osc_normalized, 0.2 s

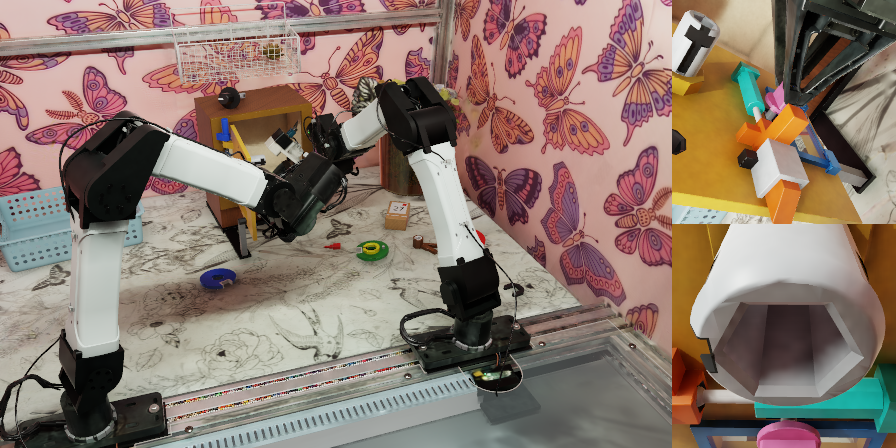R 419 -40 136, -3 96 -26, 100 3 -1, 20. L 288 -29 178, 93 6 -36, -25 -60 -76, 50. Camera -685 148 715, 82 -26 -51, -30 -95 0

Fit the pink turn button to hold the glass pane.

[0.001, 0.039, 0.000, -0.013, 0.004, 0.013, 1.00, 0.000, 0.000, 0.000, 0.000, 0.000, 0.000, -0.06]
